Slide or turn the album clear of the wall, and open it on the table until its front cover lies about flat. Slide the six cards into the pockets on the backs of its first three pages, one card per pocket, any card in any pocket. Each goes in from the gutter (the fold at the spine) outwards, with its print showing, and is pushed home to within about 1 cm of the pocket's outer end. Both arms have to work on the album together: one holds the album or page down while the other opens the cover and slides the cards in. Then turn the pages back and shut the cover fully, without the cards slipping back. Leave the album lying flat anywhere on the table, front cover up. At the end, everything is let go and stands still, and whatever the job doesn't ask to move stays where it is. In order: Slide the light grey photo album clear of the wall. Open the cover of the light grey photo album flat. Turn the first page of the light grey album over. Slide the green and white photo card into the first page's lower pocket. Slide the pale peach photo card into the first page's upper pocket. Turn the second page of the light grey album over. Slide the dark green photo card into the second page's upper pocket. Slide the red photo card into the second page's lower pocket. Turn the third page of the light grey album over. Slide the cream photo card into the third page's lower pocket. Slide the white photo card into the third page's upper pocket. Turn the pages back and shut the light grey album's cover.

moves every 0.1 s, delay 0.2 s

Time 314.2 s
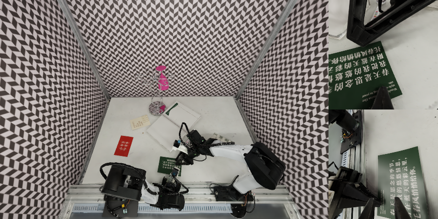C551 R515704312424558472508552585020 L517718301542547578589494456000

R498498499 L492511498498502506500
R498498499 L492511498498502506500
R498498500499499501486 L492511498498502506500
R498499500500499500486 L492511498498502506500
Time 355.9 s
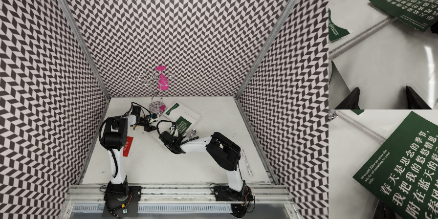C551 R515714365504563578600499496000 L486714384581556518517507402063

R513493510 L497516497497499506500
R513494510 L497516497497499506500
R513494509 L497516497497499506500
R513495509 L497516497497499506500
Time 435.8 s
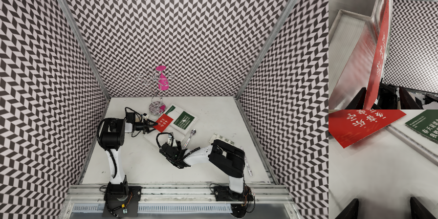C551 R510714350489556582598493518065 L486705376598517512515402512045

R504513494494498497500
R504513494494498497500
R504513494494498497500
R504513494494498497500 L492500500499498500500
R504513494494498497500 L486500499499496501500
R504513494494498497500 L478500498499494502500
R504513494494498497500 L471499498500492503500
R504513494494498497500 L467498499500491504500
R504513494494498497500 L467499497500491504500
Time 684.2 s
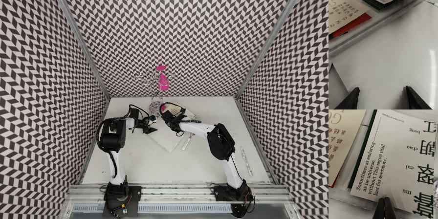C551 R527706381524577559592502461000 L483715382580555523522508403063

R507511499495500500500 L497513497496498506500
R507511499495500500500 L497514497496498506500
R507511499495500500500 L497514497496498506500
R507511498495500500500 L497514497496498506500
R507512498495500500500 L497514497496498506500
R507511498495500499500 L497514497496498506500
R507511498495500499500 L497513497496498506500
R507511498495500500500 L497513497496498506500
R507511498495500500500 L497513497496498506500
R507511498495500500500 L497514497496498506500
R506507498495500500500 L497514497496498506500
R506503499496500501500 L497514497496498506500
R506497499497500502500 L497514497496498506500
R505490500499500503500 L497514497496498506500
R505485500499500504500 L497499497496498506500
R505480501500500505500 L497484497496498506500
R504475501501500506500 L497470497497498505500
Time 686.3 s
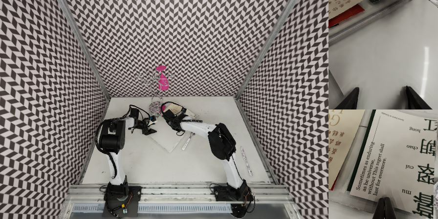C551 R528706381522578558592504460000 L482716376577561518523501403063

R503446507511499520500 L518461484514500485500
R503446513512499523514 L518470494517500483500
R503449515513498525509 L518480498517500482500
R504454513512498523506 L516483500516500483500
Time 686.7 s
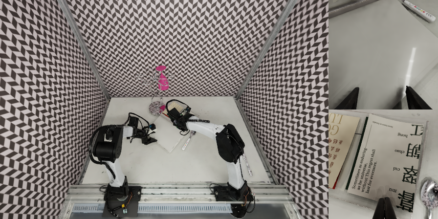C551 R531701380515579559590513459002 L483716359579559517524495403064

R509452516514498525512 L513488505512501487500
R511450520516497528515 L510494508507501491500
R520451522517496531524 L509500509504501493500
R523449526518496532516 L506507507502499496500
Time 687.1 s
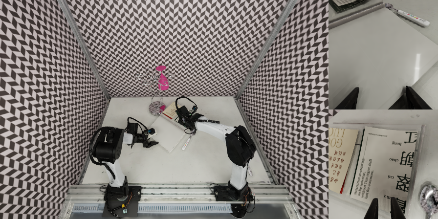C551 R537698381503578562586530458019 L486717357585547523524504403064

R523451528520495532524 L504505506
R520451529521494532516 L502505505498497500500
R507453523519493525508 L501504504496497501500
R507453524520493524516 L500504503495496501500
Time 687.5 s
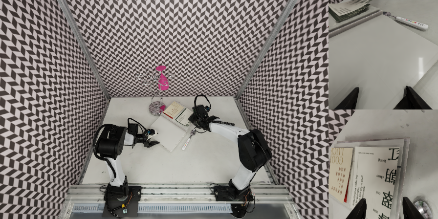C551 R551698386487574566574552457050 L488717358589540523521510403064

R511452526521494526516 L500504503495496502500
R507454520520494522508 L500504503495496502500
R516457523520496523516 L500504503495496502500
R515459525521495524516 L500504503495496502500
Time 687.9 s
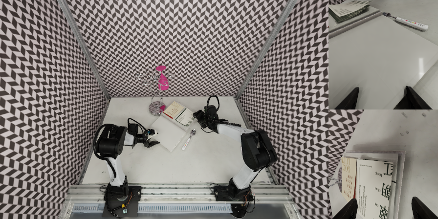C551 R558699390472566570561568460069 L488717358589539523521510403064

R516468527522495527516 L500504503495496502500
R520477527521496527508 L500504503495496502500
R508474521519495521505 L500504503495496502500
R501469519520494520500 L500504503495496502500
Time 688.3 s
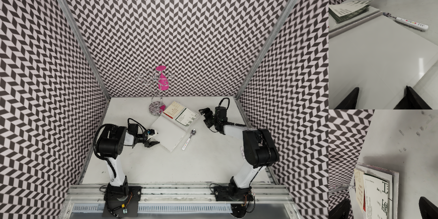C551 R568701395462553576544583465090 L488717358589539523521510403064

R498463521522494519500 L500504503495496502500
R500468520521495518500 L500504503495496502500
R502470515517496513500 L500504503495496502500
R499468512517496511500 L500504503495496502500
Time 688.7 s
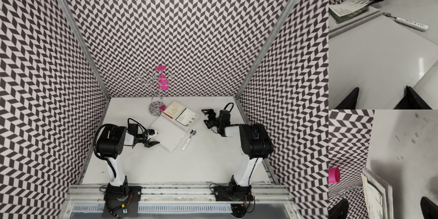C551 R571705399453540579527591470092 L488717358589539523521510403064

R496465512517496509500 L500504503495497502500
R496469511516497509500 L500504503495496502500
R498474510514498508500 L500504503495496502500
R499473510514498508500 L500504503495496502500
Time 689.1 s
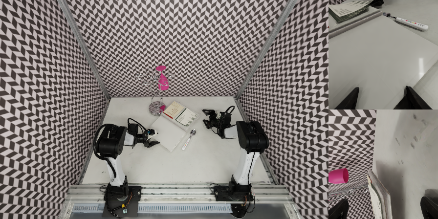C551 R571707401449531580517595474092 L488717358589539523521510403064

R500473510514498507500 L500504503495497502500
R500476509513498507500 L500504503495497502500
R500479508511498505500 L500504503495497502500
R500481506508498504500 L500504503495497502500
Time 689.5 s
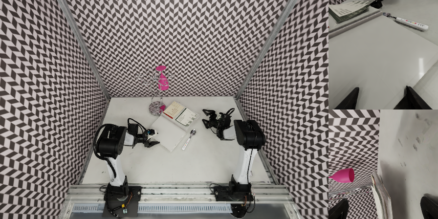C551 R571707402447522582510597480092 L488717358589539523521510403064

R499483505506498502500 L500504503495497502500
R499484505505498501500 L500504503495497502500
R499484505505498501500 L500504503495496502500
R499484504505498501500 L500504503495497502500
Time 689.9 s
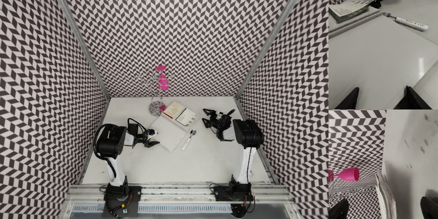C551 R571706403446517583507598484092 L488717358589539523521510403064

R499485504505499501500 L500504503495497502500
R500485504505499500500 L500504503495497502500
R500486504505500500500 L500504503495497502500
R501487503504500499500 L500504503495497502500
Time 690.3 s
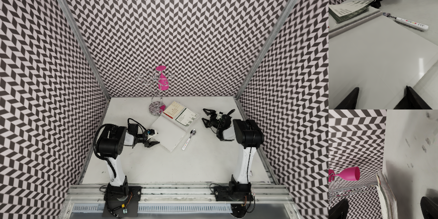C551 R571706403445517582506599484092 L488717358589539523521510403064

R501490502504500499500 L500504503495497502500
R501491501503500499500 L500504503495497502500
R500491502503500499500 L500504503495497502500
R500492501 L500504503495496502500
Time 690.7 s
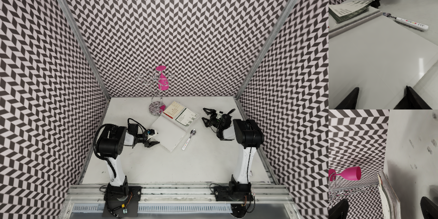C551 R571705404445515582506599485092 L488717358589539523521510403064

R500492501 L500504503495497502500
R500493501 L500504503495497502500
R500494500 L500504503495496502500
R500496500 L500504503495497502500
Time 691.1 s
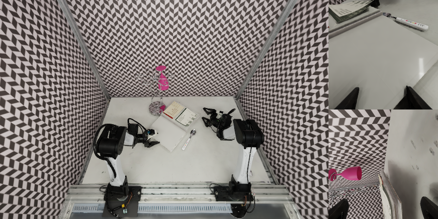C551 R571704404445515582506599486092 L488717358589539523521510403064

L500504503495497502500
L500504503495497502500
L500504503495496502500
L500504503495497502500
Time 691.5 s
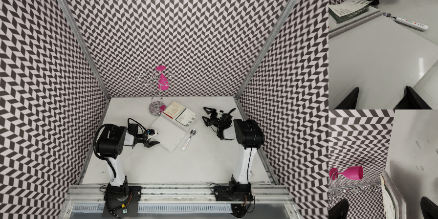C551 R571703404445514582507599488092 L488717358589539523521510403064

R495502499500499500500 L500494503495497502500
R490503498500498500500 L500484503495497502500
R486504498500496500500 L502478504495496502500
R484506497499496500500 L504473504496497502500
R481507497499495500500 L507475510498497500500
R479509497499495500500 L510476517
R477509495499494500500 L510482520503499497500
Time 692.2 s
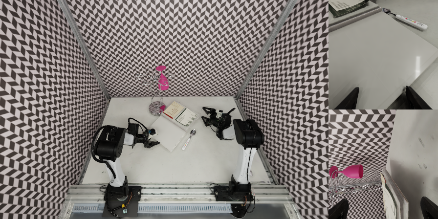C551 R569702404444513581507599489092 L488717357587545522523504403064

R474510494498494500500 L510488520504499497500
R472511492498493500500 L507496518505499497500
R471511492498493500500 L506503516504498497500
R471511492498493500500 L504508514503498498500
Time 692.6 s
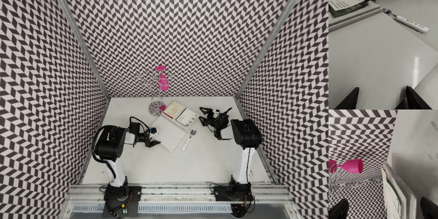C551 R563701403439512579508599490092 L490717358587545521522503403064

R472511492497493500500 L503512512501497500500
R480512494497495500500 L501511509498496502500
R488512496497497500500 L499510508496495503500
R494505497497496500500 L498510507495494504500
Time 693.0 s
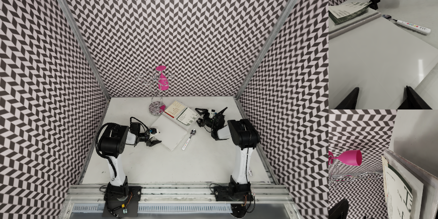C551 R555701401434512574508599491092 L492717360590538521519509402064

R495497497497493500500 L498510507495494505500
R493489494503492495500 L498510507495494505500
R490481491508493490500 L497511506495494505500
R489474488514494487500 L497511506495494505500
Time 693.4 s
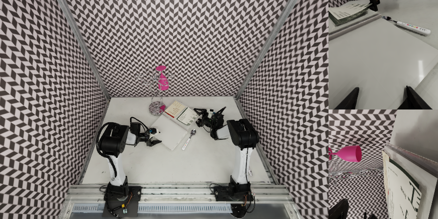C551 R552701400431512572509599492092 L492717360591537521519509402064

R487469486518495485500 L497510506495494505500
R487471484520496484500 L497511506495494505500
R487475483520496483500 L497511506495494505500
R486479483519497482500 L497511506495494505500
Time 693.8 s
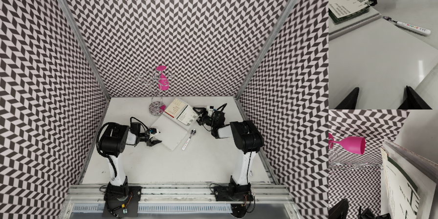C551 R550693398429512570521598505093 L492717360591537521519509402064

R485481482519497482500 L497511506495494505500
R485482481519498481500 L497511506495494505500
R484483481519498481500 L497511506495494505500
R484485481519498481500 L497511506495494505500
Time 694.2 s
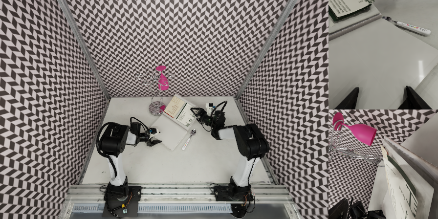C551 R546685393428510568536590525093 L492717360591537521519509402064

R484487481518499481500 L497511506495494505500
R484488480519499481500 L497511506495494505500
R483488479519499481500 L497511506495494505500
R483489478519499481500 L497511506495494505500
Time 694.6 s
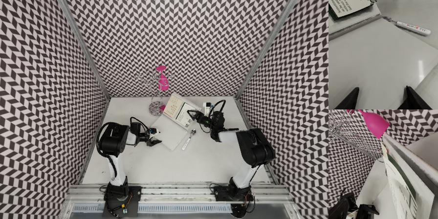C551 R541680387427511568550576542093 L492717360591536521519509402064

R482490477519499481500 L497511506495494505500
R482493477519498481500 L497511506495494505500
R482496477519498481500 L497511506495494505500
R482500476518498480500 L497511506495494506500
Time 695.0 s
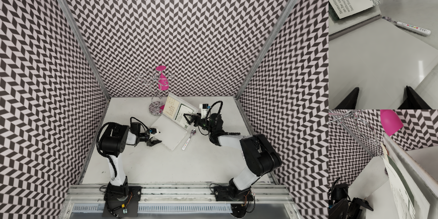C551 R536675380427511568561556556093 L492717360591536521519509402064

R481503475517499479500 L497511506495494506500
R478505470515499479500 L497511506495494506500
R475507467514499479500 L497511506495494505500
R483511476509500484500 L497511506495494505500
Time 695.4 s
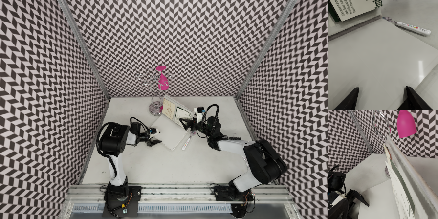C551 R529673373427511567567531567093 L492717360591536521519509402064

R484517477505500484500 L497511506495494506500
R484524475501501484500 L497511506495494506500
R484527474499501484500 L497511506495494505500
R481531470496501484500 L497511506495494506500
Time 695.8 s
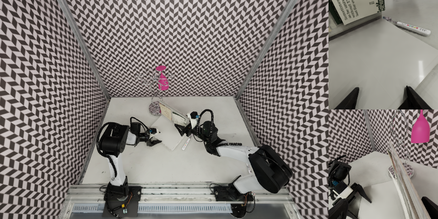C551 R522670364426512567568511573093 L492717360591536521519509402064

R483535471494502484500 L497511506495494506500
R486536475492503485500 L497511506495494506500
R495532485493503489500 L497496506495494506500
R503525495494504492500 L497481506495494506500
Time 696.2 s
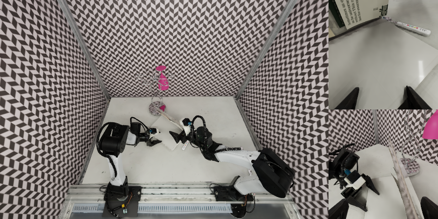C551 R513674354426520564566502575093 L492717360591536521519509402064

R506520500495504494500 L492469505495494505500
R506518500495503495500 L487457504496495503500
R500522494494503494500 L476455503500497501500
R495525488493502493500 L467452505505499500500
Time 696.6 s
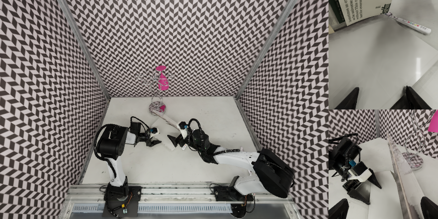C551 R512677351428525564566500575093 L491717358587544521522503403064

R492527484492502493500 L462453507508500500500
R490530483492502493500 L462455507509503502500
R491532485492503493500 L463456507509505504500
R492535486491503493500 L463456509509505505500
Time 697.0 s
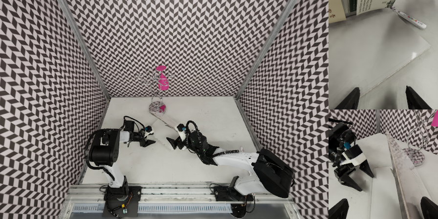C551 R510680348429529564567499575093 L479713356583551522527497404064

R493537487491503493500 L461457509508504506500
R494537488492503494500 L459461507507504507500
R494537489493503494500 L459464507506503508500
R495538490493503495500 L458467506505503509500
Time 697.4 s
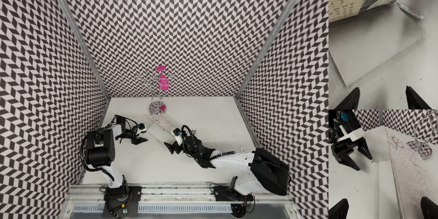C551 R506685343430535562566499575093 L466707357579558520525498403064

R496538490494503496500 L458470505504503509500
R496536491495503496500 L458471506504502509500
R496539491495503496500 L471474506505502506500
R496541491495503497500 L485477506505501503500
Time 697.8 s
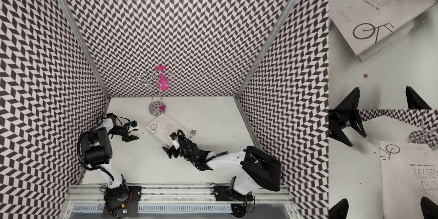C551 R504694340432542561567499575093 L452702358573566517523500403064

R498543493495503497500 L496480506506501501500
R500541495495503497500 L498480510507500500500
R500533497496503498500 L498479513509499500500
R501522498497502500500 L498479515509498500500
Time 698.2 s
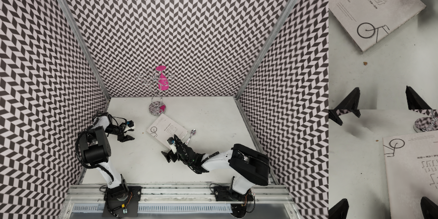C551 R502705337435547559567499574093 L447702356571569513521498402064

R502520498497502500500 L498480514509498499500
R502520498497502499500 L499483511507498499500
R503523498497502498500 L500486508506499499500
R504524497497501498500 L500489506505499499500
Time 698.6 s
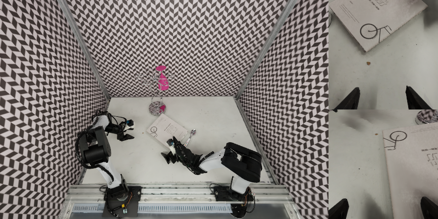C551 R502709337435548559567499574093 L447700358570570515520501402064

R504522498497501498500 L500494504503499499500
R504522498497501498500 L500498502
R504522498496501498500
R504522497496501497500
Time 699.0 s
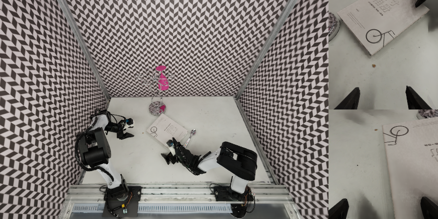C551 R502712337436548559567499574093 L447696360571568519521506402064

R505522496495501497500
R505522495495501496500
R506522495495501496500
R506522495495501496500
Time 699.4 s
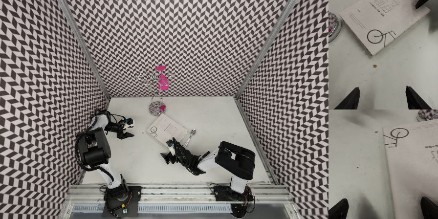C551 R501712337435547560568500574093 L447696360571568519521506402064

R506522495495501496500
R507522495495501495500
R508522494495501494500
R509522494494500494500
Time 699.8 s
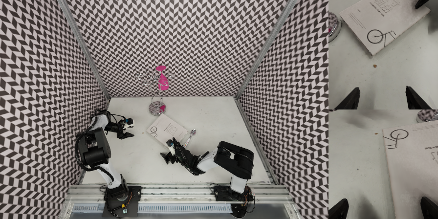C551 R501712338434545561568500573093 L447696360571568520521506402064

R509521494494500493500
R509521494494500493500
R509521494495500493500
R509520494495500493500
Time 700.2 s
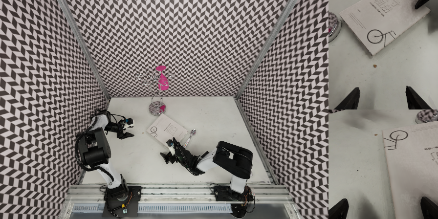C551 R501712338434544561568501573093 L447696360571568520521506402064

R509520494495500494500
R508520494495500494500
R509520494495500494500
R509520494495500493500
R509520494495500493500
R509520494495500493500
R509520494495500493500
R509520494495500493500
R509520494495500493500
R500500500500500500500 L500500500
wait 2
R501502499
R501482499499502499500
R501462500499504499500
R510451493500510500500
